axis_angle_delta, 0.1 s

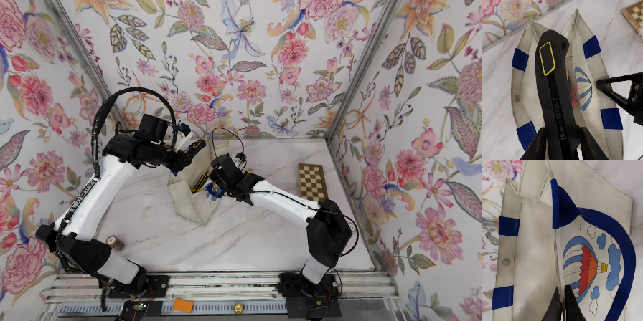R 352 32 209, 70 41 -58, -22 -65 -73, 6. L 342 138 306, 50 -35 -79, -57 -82 0, 36. Camera -138 -58 873, 64 -1 -77, -1 -100 0

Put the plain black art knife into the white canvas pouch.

right position: 0.0 0.0 0.0; rotation: -0.87 -0.22 -0.44 0.1; gripper: 0.0
left position: 0.3 -0.2 -2.6; rotation: 0.59 0.81 0.01 8.8; gripper: 0.0
